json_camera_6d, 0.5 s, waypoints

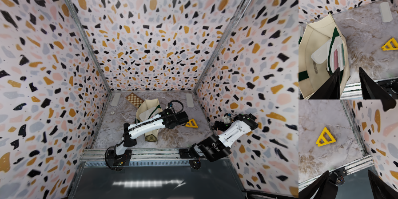R 541 234 689, 9 44 89, 91 32 -25, 91. L 121 137 683, 2 1 100, 98 20 -2, 40. Camera 885, 1 -64 -77
{"right": {"position": [0.541, 0.234, 0.689], "rotation": [0.400, -0.837, 0.374, 0.913, 0.325, -0.249], "gripper": 0.091}, "left": {"position": [0.121, 0.137, 0.683], "rotation": [0.205, -0.979, 0.009, 0.979, 0.205, -0.019], "gripper": 0.040}}

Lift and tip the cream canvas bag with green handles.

{"right": {"position": [0.541, 0.234, 0.688], "rotation": [0.399, -0.838, 0.373, 0.912, 0.323, -0.251], "gripper": 0.091}, "left": {"position": [0.115, 0.138, 0.721], "rotation": [0.251, -0.965, 0.076, 0.966, 0.255, 0.043], "gripper": 0.040}}
